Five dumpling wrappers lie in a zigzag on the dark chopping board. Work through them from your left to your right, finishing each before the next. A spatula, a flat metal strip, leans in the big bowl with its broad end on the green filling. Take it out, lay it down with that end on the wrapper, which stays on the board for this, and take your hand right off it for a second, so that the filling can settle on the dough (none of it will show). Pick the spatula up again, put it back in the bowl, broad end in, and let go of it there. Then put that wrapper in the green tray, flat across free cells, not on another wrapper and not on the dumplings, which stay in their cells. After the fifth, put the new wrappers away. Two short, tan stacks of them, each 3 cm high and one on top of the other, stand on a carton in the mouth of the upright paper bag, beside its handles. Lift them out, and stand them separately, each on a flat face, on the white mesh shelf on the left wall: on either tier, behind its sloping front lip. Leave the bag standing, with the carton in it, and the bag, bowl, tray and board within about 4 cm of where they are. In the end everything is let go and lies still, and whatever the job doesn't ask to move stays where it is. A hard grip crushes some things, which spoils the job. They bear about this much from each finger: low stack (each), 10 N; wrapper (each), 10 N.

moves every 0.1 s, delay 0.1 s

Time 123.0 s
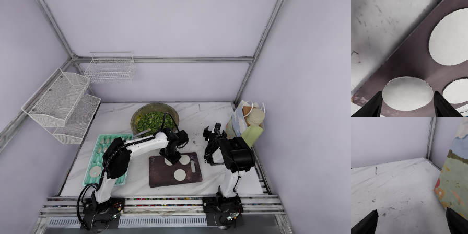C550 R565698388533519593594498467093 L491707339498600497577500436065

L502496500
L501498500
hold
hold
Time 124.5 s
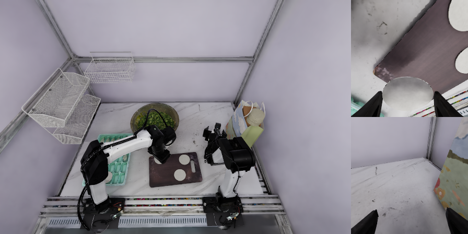C550 R565698388533519593594498467093 L475696336501600499577499437065

L466500494498502501500
L462502493498502502500
L454503492497502502500
L465502495498502502500
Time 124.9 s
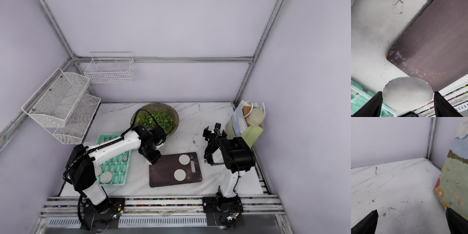C550 R565698388533519593594498467093 L461693334501600499577499437065

L466502495498502501500
L463505493497503502500
L454507491496502503500
L464505493497502502500
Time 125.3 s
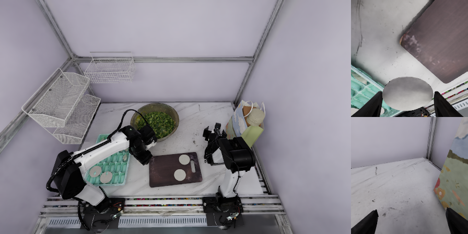C550 R565698388533519593594498467093 L450692334502600500578499437065

L465506492497503502500
L462508491496504502500
L454509491496503502500
L465507492496503502500
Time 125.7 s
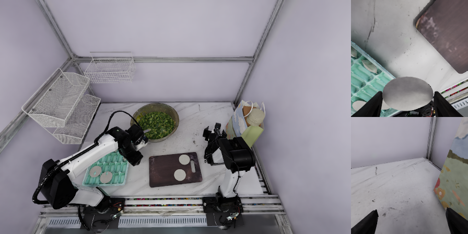C550 R565698388533519593594498467093 L438691332502600501578499438065

L467512491496504502500
L465518490495505502500
L458522490495504502500
L469517493497504501500
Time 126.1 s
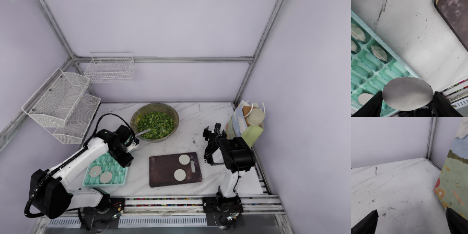C550 R565698388533519593594498467093 L426693329500600499578499438065

L477524496498505500500
L481530497498505500500
L480535497497504500500
L486527500498503499500
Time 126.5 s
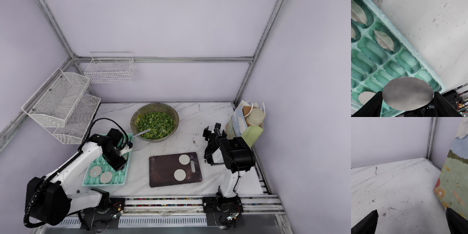C550 R565698388533519593594498467093 L418700327500600497578498437065

L492524503500504499500
L496522503500503499500
L497523501
L497521500
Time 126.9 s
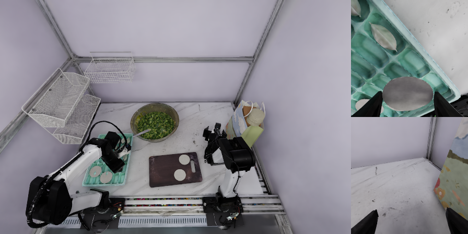C550 R565698388533519593594498467093 L416705328500600499576499435065

L497520500
L497517499
L498516498497501500500
L498517498497501500500
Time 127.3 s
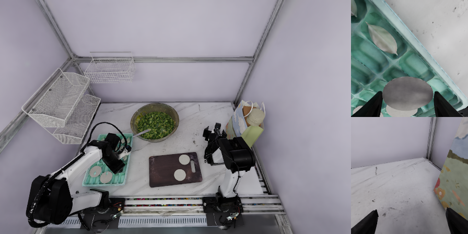C550 R565698388533519593594498467093 L416708329501600501576500435065

L498519497496501500500
L498518496496500500500
L498515497496500500500
L499512497496500500500
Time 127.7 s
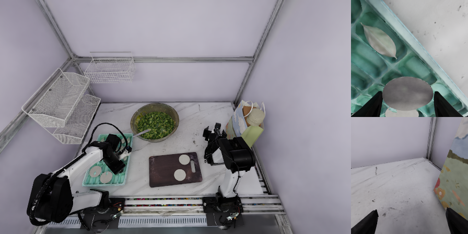C550 R565698388533519593594498467093 L416710329501600500575500434065

L499511497496500500500
L498510496496500500500
L498510495496500500506
L498510495496500500506
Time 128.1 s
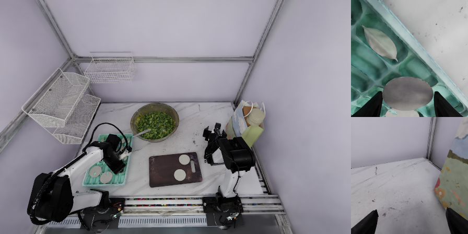C550 R565698388533519593594498467093 L415711329501600500575500434066

L499509495496500500505
L499505497
L500502499
hold
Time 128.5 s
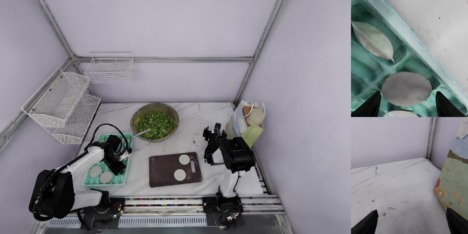C550 R565698388533519593594498467093 L415713328500600497575498434070

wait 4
L500491499
L500481499
L504465506
L507452513
L514444522503500499495
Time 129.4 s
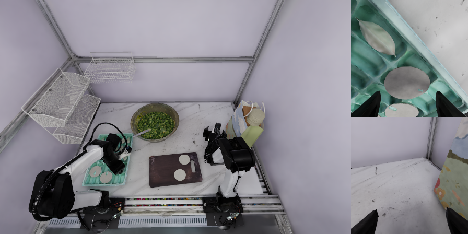C550 R565698388533519593594498467093 L415706330500600498575499434070

L519444523501499499495
L523447526498498499495
L524449528497497499495
L526453531497497499495
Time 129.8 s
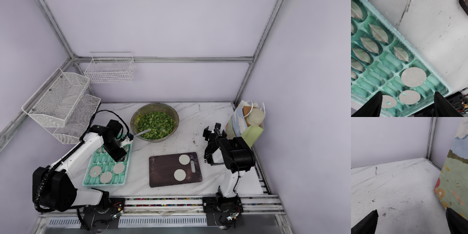C550 R565698388533519593594498467093 L422689342501600501574500433064

L527455532497497500495
L526466530498497499495
L525475528499497498495
L522482524500497498495
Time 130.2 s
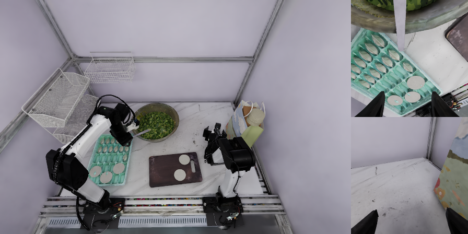C550 R565698388533519593594498467093 L431677356502600502575500434057

L524489526501497497495
L526494530502498496495
L525498531502498496495
L524504530501498498495
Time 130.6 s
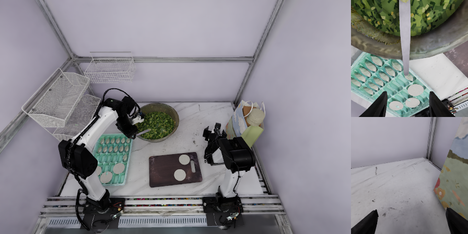C550 R565698388533519593594498467093 L437677365504600502576499434050

L521506525501498499495
L519507520500498499495
L514503514501499499495
L511502513501499500495
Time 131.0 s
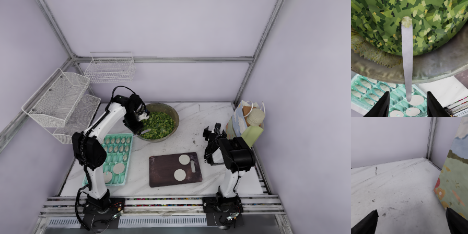C550 R565698388533519593594498467093 L442681372504600501576498435044

L510501511
L510502510500499500500
L509502508
L508501507500499501500
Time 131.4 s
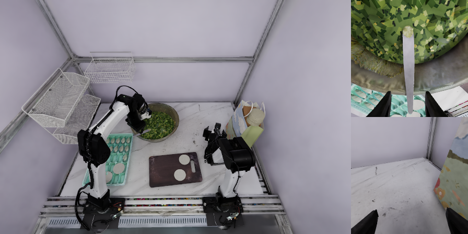C550 R565698388533519593594498467093 L444683375503600500576497435041

L508501506
L507501506
L506501506500499501500
L505499505
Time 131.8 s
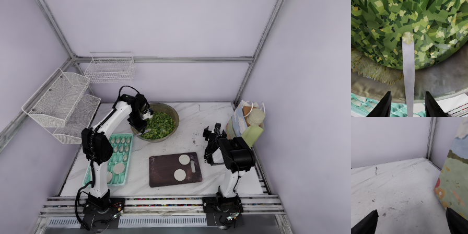C550 R565698388533519593594498467093 L445685376503600499576497435041

L505497504
L504496501
L504495501
L503495502
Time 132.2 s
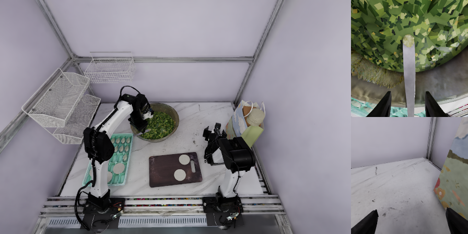C550 R565698388533519593594498467093 L446686377503600498576497435041

L503495502
L503496501
L502498500
hold
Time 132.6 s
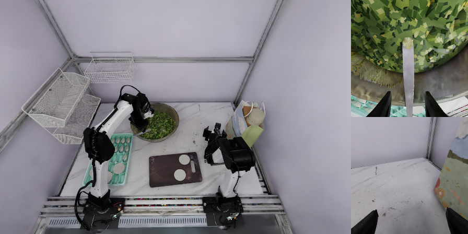C550 R565698388533519593594498467093 L447684378503600500576497435041

hold
hold
hold
L500508502498499502495
L501514503496498504495
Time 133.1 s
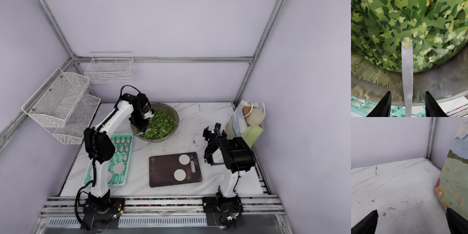C550 R565698388533519593594498467093 L447685378503600499577497436039

L501516503496498504500
L500516501497498504500
L499512499498499503500
L498510499
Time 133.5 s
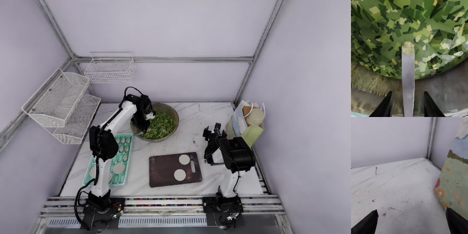C550 R565698388533519593594498467093 L448689379500600496578498437037

L499512499
L499513498
L499513499
L500513500
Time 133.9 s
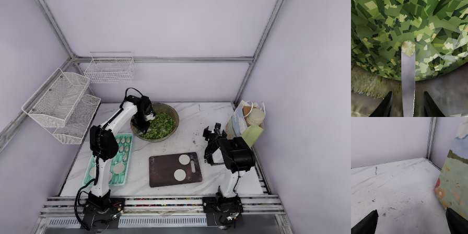C550 R565698388533519593594498467093 L448692378499600495578498437037

L500512500
L500508500
L499506499
L499505499499500501495
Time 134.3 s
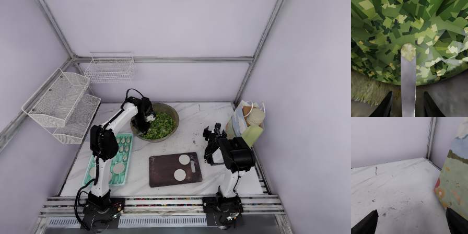C550 R565698388533519593594498467093 L448694379499600495578498437037

L499503498499500501495
L499503499499500501495
L500502500500500500495
L500502500500500500495
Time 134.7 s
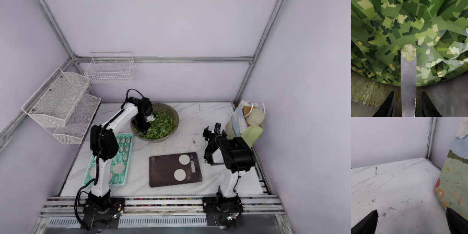C550 R565698388533519593594498467093 L448694379498600495578498438030

L500502499500500500495
L499502498500500500495
L499502498499500500495
L499499499500500500495
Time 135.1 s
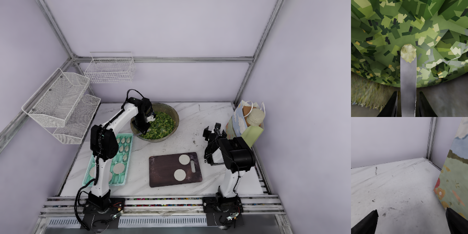C550 R565698388533519593594498467093 L447695378498600494578498438023

L500497501501500500495
L500497501501500500495
L500497501501500500495
L500497501501500500495
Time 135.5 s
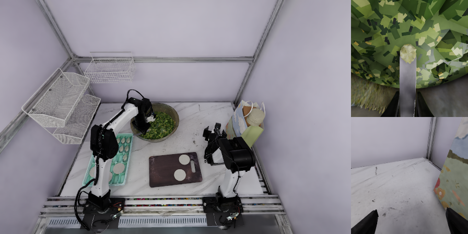C550 R565698388533519593594498467093 L447695378498600494578498438019

L500497501501500500495
L500497501501500500507
L501498501
L501498501
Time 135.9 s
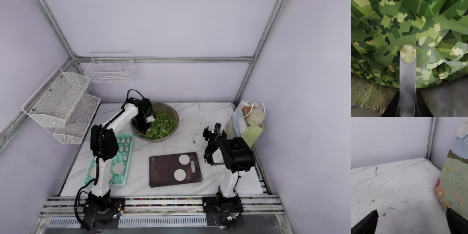C550 R565698388533519593594498467093 L447695378498600494578498438018

L501498501
L500498501
L501498500
L501498500
L500498501
L500498500
L500498500
L500498500
L500498500
L500498500
L500487500502501498500
L500477500504501496500
L507461492508503493500
L513450482510504491500
L520459470508506491500
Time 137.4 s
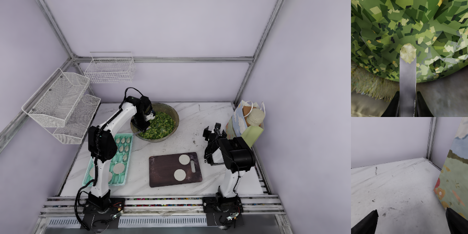C550 R565698388533519593594498467093 L448686378501600503578501437018

L526476462504508492500
L528494460501508494500
L522505474499505495500
L522506476500504495500
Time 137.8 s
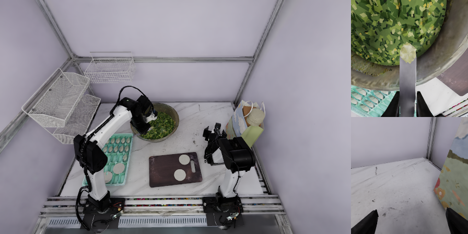C550 R565698388533519593594498467093 L455677365507599508571500430018

L524505475501503494500
L527504468502504494500
L524502475502503495500
L525502476502502495500
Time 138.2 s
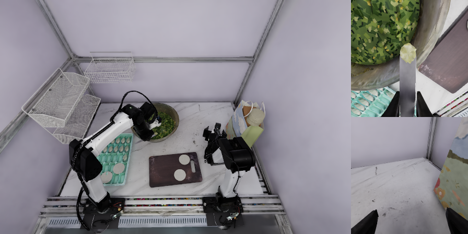C550 R565698388533519593594498467093 L462677355511599509567500426018

L525505476502502495500
L527507469501503495500
L522505476501502496500
L522505477502502495500
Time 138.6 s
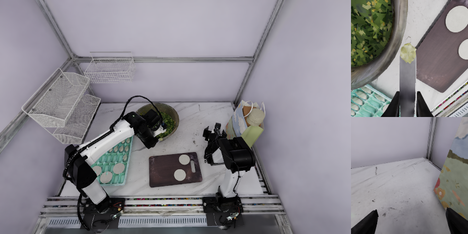C550 R565698388533519593594498467093 L469677345515598510563499422018

L523508476502502495500
L526511469502502496500
L523508477502502496500
L522512480503501496500
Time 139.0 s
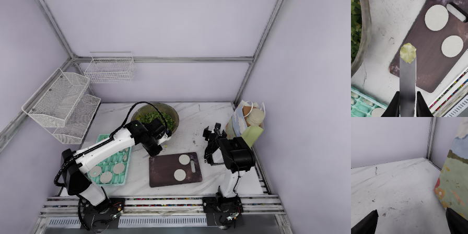C550 R565698388533519593594498467093 L476679335520597511558497419018

L521518481504501496500
L523523476504502496500
L521517482504502496500
L520520487504501494500
